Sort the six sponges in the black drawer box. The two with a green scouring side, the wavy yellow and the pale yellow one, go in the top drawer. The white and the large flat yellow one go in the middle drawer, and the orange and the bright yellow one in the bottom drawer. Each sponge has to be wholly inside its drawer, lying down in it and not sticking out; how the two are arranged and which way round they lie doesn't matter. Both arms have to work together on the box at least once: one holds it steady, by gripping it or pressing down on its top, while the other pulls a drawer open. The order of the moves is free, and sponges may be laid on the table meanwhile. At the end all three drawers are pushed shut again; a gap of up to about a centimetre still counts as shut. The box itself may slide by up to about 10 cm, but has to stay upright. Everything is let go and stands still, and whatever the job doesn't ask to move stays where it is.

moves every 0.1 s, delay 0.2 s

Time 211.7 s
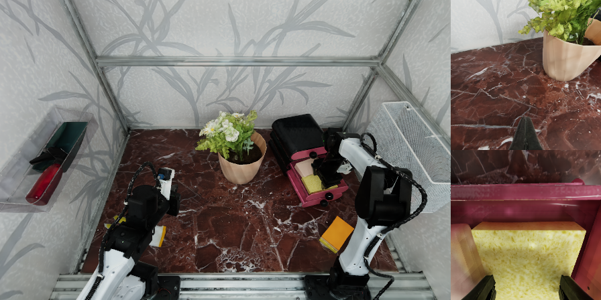C550 R595703376499600500523501403061 L458673354528543586595499470000

hold
hold
hold
hold
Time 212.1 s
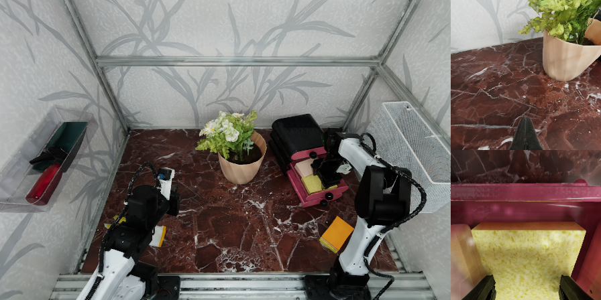C550 R595703376499600500525501403061 L458673354528543586595499470000

hold
hold
R500500500500501500521
R500500500500501500521
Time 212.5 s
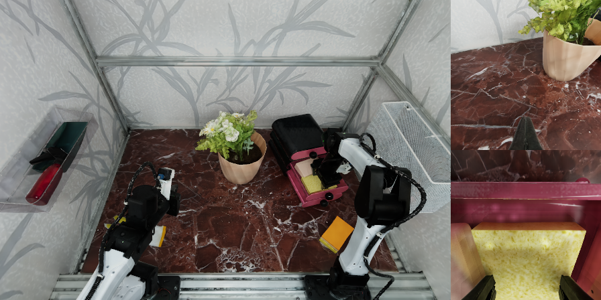C550 R595703376498600500525501403061 L458673354528543586595499470000

R500500500500501499512
hold
hold
hold
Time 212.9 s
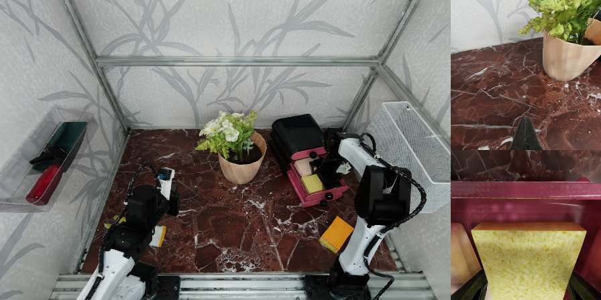C550 R595703376498600500525501403081 L458673354528543586595499470000

R501491500
R501481500
R502469499
R502460498
R503456492501500500500
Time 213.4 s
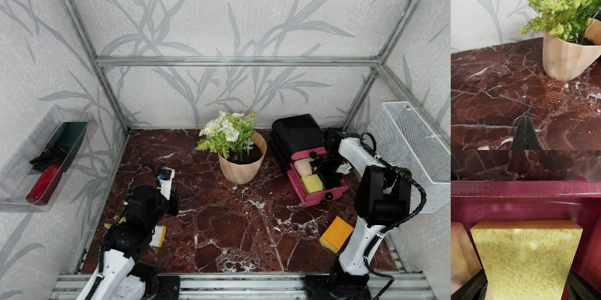C550 R595702376498600500524500403081 L458673354528543586595499470000

R503455485502500500500
R504462480505499501500
R504466481508499501500
R504474483508499502500
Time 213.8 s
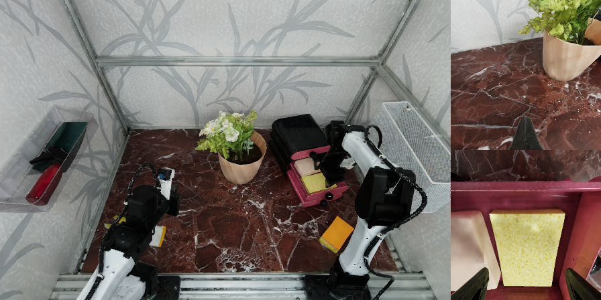C550 R595693375498600500524500403081 L458673354528543586595499470000

R502483486507499502500
R501488490507499502500
R501488492508499502500
R502485494509498502500
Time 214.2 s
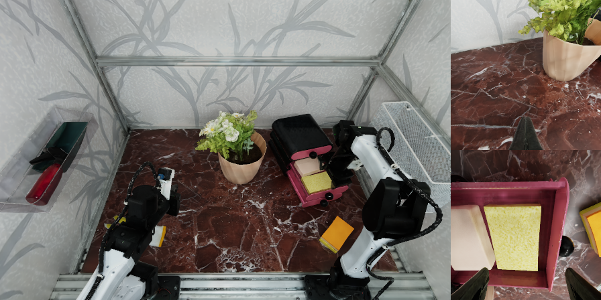C550 R596688370497600505523505403081 L458673354528543586595499470000

R502485497509498502500
R501486499507498501500
R500489500506498501500
R500490501505498500500
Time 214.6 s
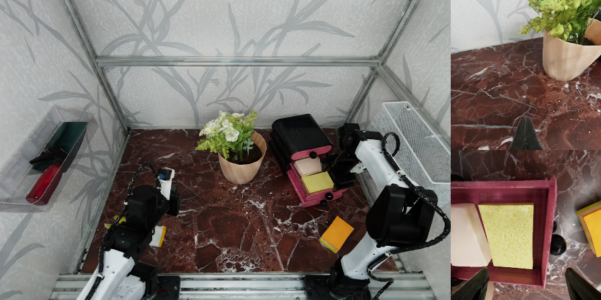C550 R597687368496600509523509403081 L458673354528543586595499470000

R500490500505499500500
R500490500505499500500
R500491500504499500500
R500494500
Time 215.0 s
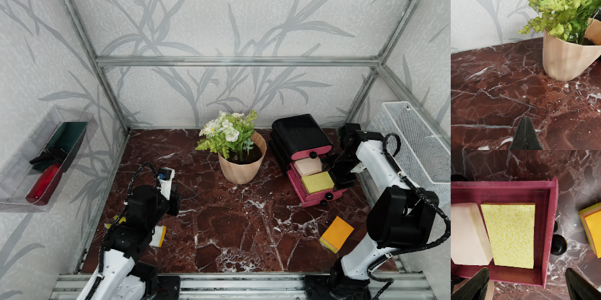C550 R597686368495599510524511403081 L458673354528543586595499470000

hold
hold
hold
R503503489503500501460
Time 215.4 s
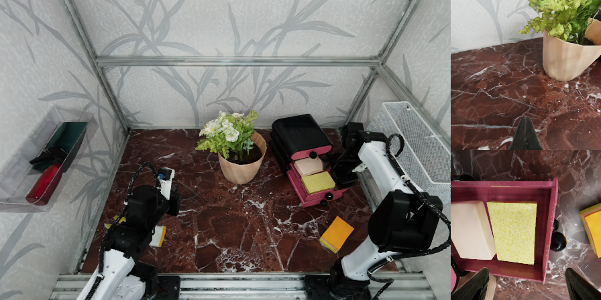C550 R596684368495599514524514404081 L458673354528543586595499470000

R506505477506500502460
R509505467509500503460
R509501468512500502460
R508504473514499502468
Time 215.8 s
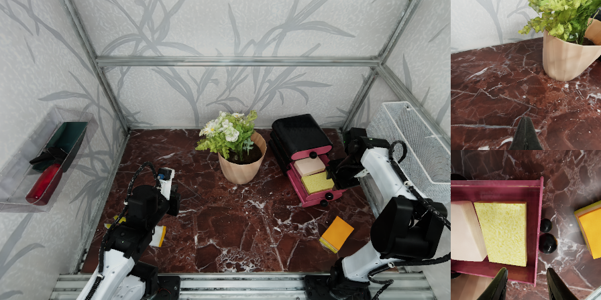C550 R598686362494599515523516404037 L458673354528543586595499470000

R506509476514498503491
R504521487513497503500
R501529497513497503500
R498531512512496502500
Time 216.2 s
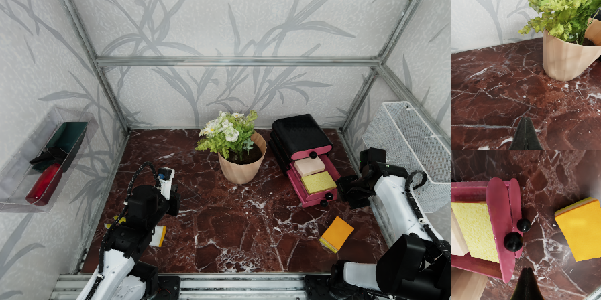C550 R601688349492596526521527406000 L458673354528543586595499470000

R497529521512497502500
R496514536511498501500
R494505545509499500500
R492500552508500500500
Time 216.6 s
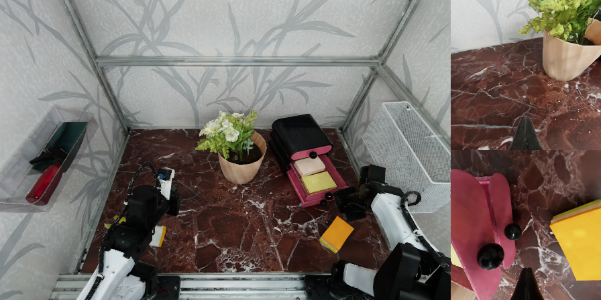C550 R600698347489594532521534408000 L458673354528543586595499470000

R490494557508501501500
R492491556509502501500
R492491558510502501500
R491491559510502501500
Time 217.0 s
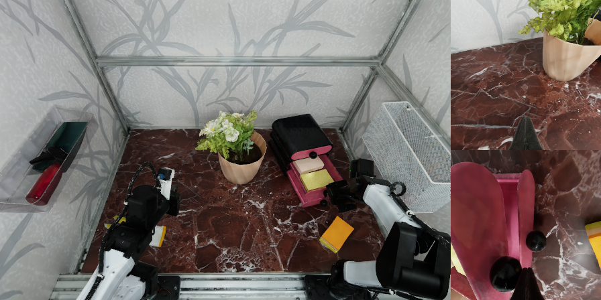C550 R598702357487593536523538410000 L458673354528543586595499470000

R491492557510503501500
R490492558510503500500
R490492558510503500500
R490492558510502500500
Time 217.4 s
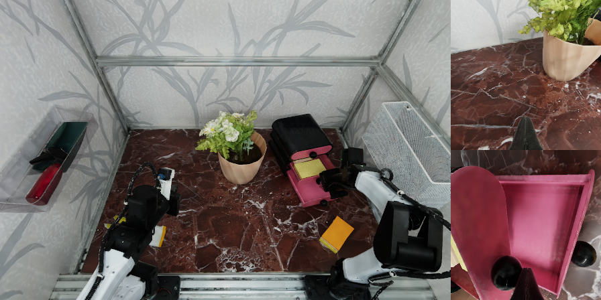C550 R594701372485590540522543412000 L458673354528543586595499470000

R492492552509502500500
R493492546508502500500
R494493541506502500500
R493495539505502500500
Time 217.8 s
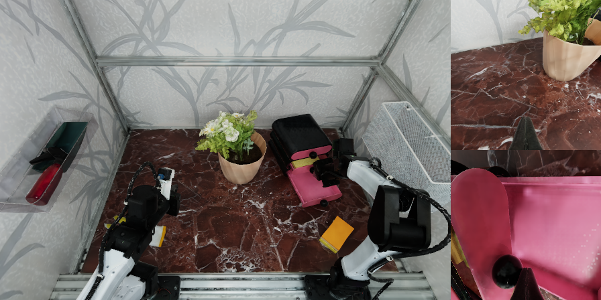C550 R591701385485588545522547415000 L458673354528543586595499470000

R495496530504502500500
R497498520503502499500
R502494500503502499500
R505490485503501499500
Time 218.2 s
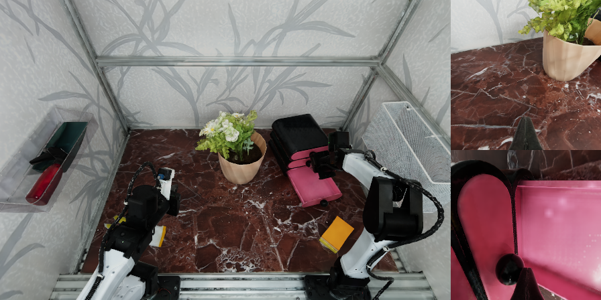C550 R590700393485587547521549415000 L458673354528543586595499470000

R505490484
R506486477499501498500
R509486475495500497500
R509491468485500496500
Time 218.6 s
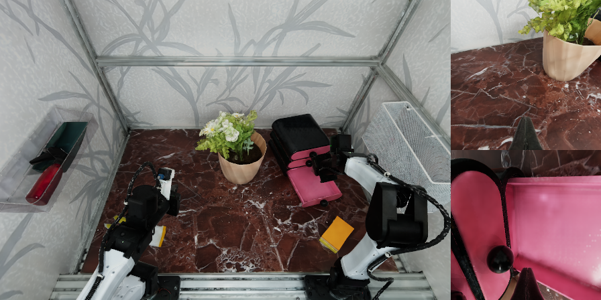C550 R591698388485587548521550416000 L458673354528543586595499470000

R510493464478500494500
R510492460477497492500
R512494455477494492500
R509503460481494494500
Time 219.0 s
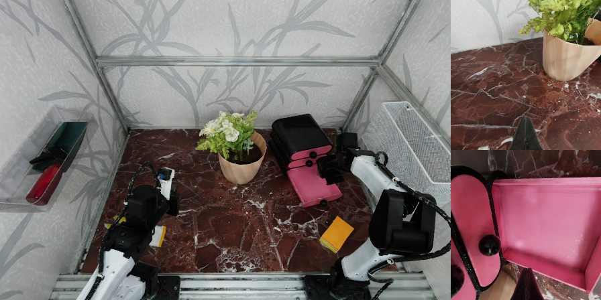C550 R593694380488592538522540411000 L458673354528543586595499470000

R510503458485492494500
R510499459490488494500
R511498453492485494500
R509499461493488495500
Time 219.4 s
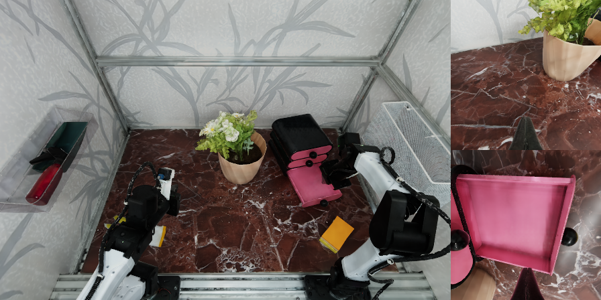C550 R595694370491597522529524407000 L458673354528543586595499470000

R508504461492487495500
R508508460492486495500
R510511453491484495500
R508507463493487496500
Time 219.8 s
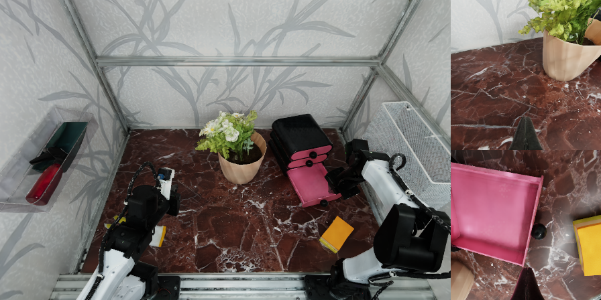C550 R598693358492598516541518411000 L458673354528543586595499470000

R508507465493486495500
R508511464493486495500
R509513459492486495500
R508511464493487496500
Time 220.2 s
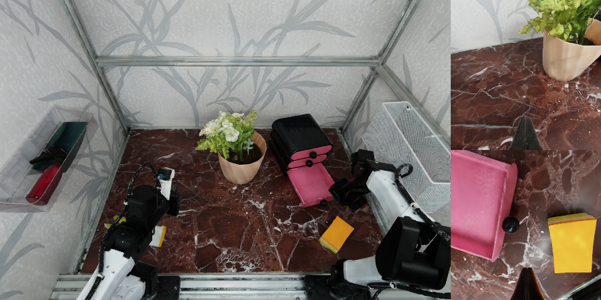C550 R600696347494599510553512416000 L458673354528543586595499470000

R506511473494489496500
R505514480495491497500
R504515484495493498500
R505513488497495498500
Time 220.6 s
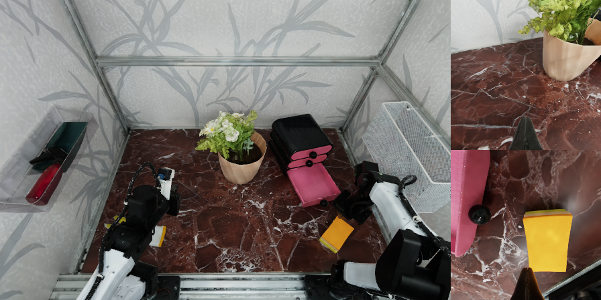C550 R602699337496600505562506422000 L458673354528543586595499470000

R504510492498495497500
R504508494499496497500
R504507495499497498500
R504508494499497498500
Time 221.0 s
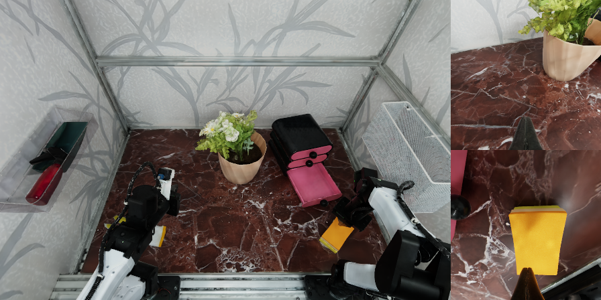C550 R602703333496600501566504425000 L458673354528543586595499470000

R504508494498498498500
R503506495498498498500
R503503497
R502502498
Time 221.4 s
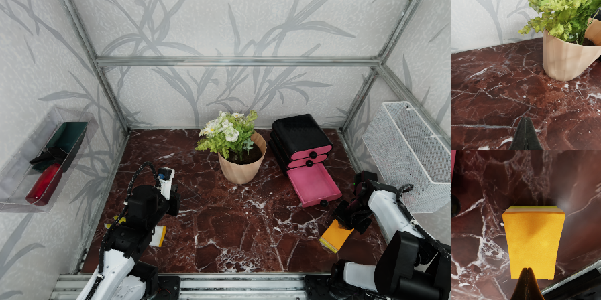C550 R603706331497600501568503426000 L458673354528543586595499470000

R502502498
R502502497
R502502497
R501502497
R501501498
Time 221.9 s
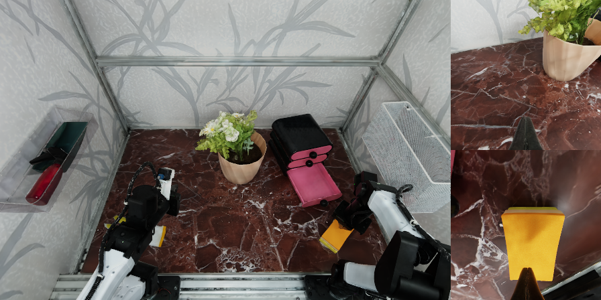C550 R603706331498600501568502427000 L458673354528543586595499470000

hold
hold
hold
hold
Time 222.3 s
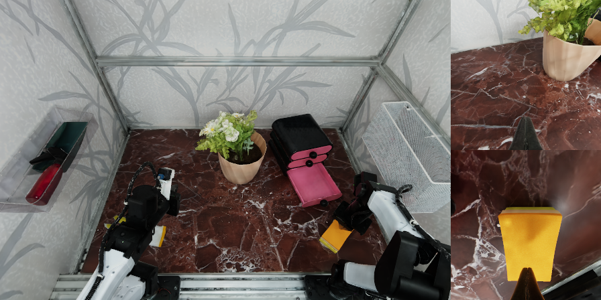C550 R603706331499600500568501427000 L458673354528543586595499470000

R500502500500500500540
R500504499500500500540
R500506499500500500540
R501506500500500500540
R502505502501500500538
R502505502501500500519
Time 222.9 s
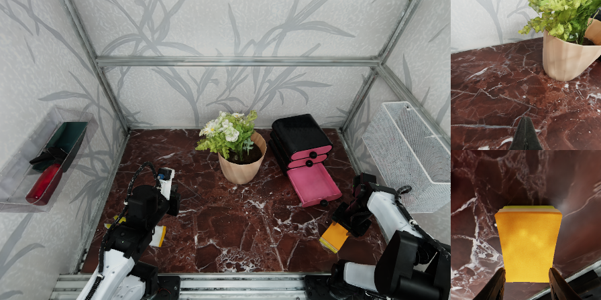C550 R603707330498600499568501427056 L458673354528543586595499470000

R502506502
R501507501
R502507501
R502507502
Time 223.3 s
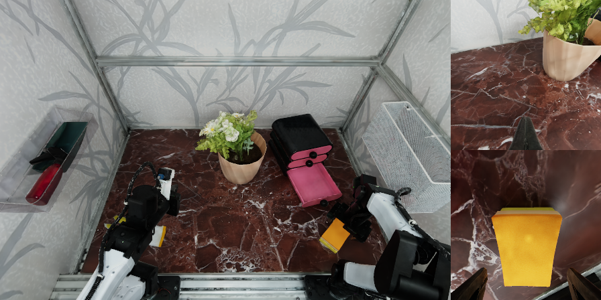C550 R604709330499600500568501427084 L458673354528543586595499470000

R501510502
R501512502
R500513502
R501509503
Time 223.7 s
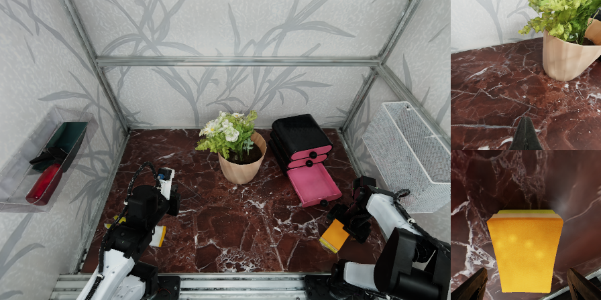C550 R604711330499600500568501427084 L458673354528543586595499470000

R501508504
R501508504
R501510503
R500510503
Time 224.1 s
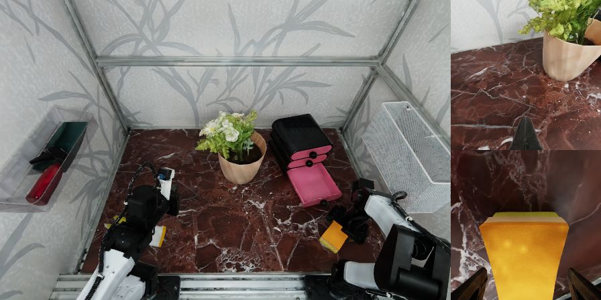C550 R604714329499600500568501427084 L458673354528543586595499470000

R501508503
R501504503
R501502503
R500501502
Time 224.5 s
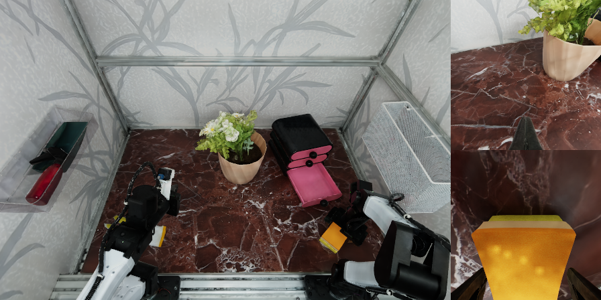C550 R604716329498600499568501427084 L458673354528543586595499470000

R500501502
hold
hold
hold
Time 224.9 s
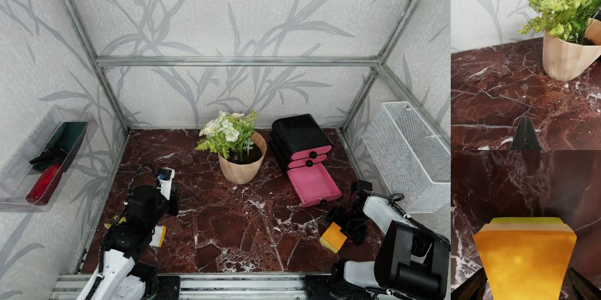C550 R604717330499600500568501427084 L458673354528543586595499470000

hold
hold
R500500500500499500466
R500500500500499500466
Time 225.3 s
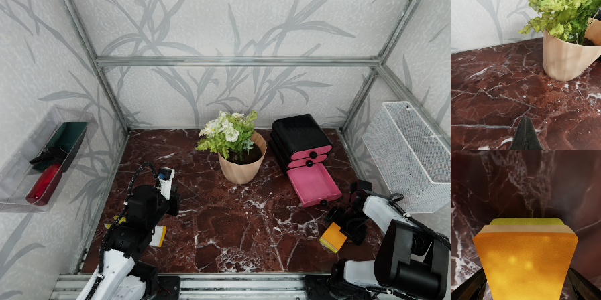C550 R604717330499600500568501427084 L458673354528543586595499470000

R500500500500500500482
hold
hold
hold
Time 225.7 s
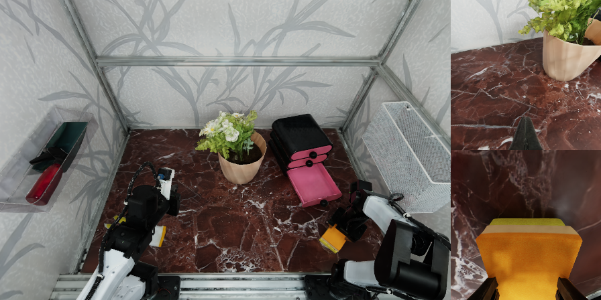C550 R604717330499600500569501427054 L458673354528543586595499470000

R499485505500501500500
R498470509500503500500
R494459530502510501500
R489455546503516501500
R485467548501519502500
R485479542499520503500
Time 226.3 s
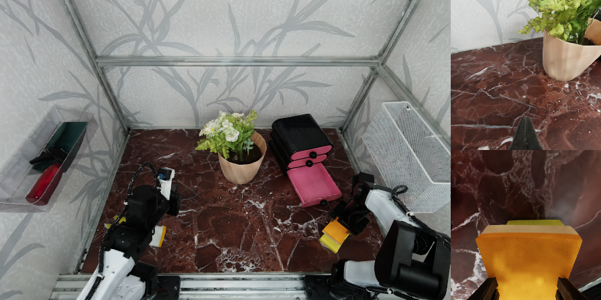C550 R604709336499600502566502425054 L458673354528543586595499470000

R486487536498521504507
R490490523499516503500
R490492527500516502500
R489494531501516502500
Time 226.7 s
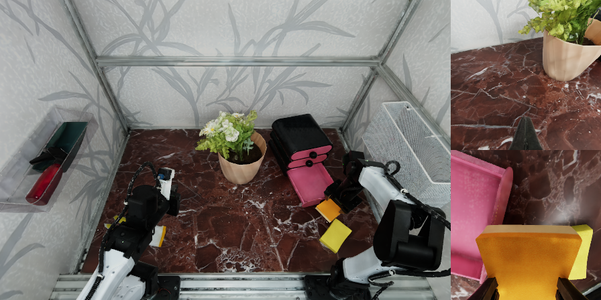C550 R601703352498600503554504416054 L458673354528543586595499470000

R487495541501517502500
R490496531501513502500
R490497531502514502500
R489497534502515502500
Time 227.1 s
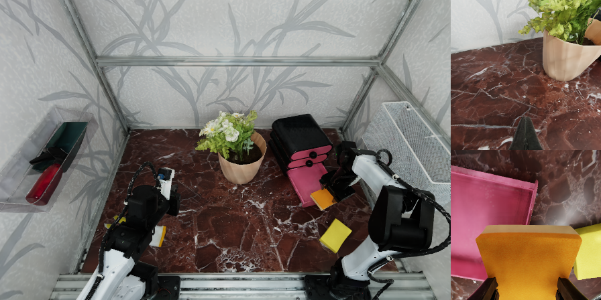C550 R599702362498600504542504409054 L458673354528543586595499470000

R487498543502516502500
R488509536502513502500
R491518524501509501500
R494516511500506501500
